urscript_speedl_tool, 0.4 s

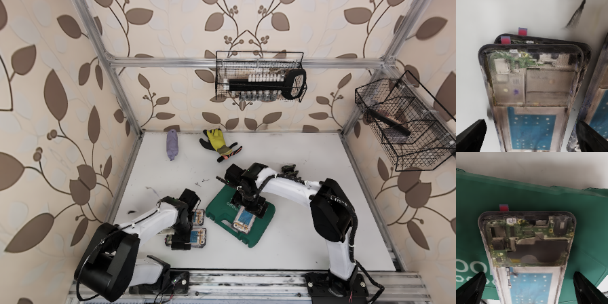R 77 829 380, 1 100 -1, 88 -1 -48, 91. L -170 878 298, 0 100 0, 0 0 100, 92. Camera 899, 0 77 63, 100 1 0

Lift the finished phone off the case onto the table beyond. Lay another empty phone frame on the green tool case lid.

speedl(in_tool([-0.001, 0.000, 0.001, 0.00, 0.00, 0.00]), a=5) # right
rq_move(30) # right
speedl(in_tool([0.000, 0.002, 0.000, 0.00, 0.00, -0.01]), a=5) # left
rq_move(27) # left
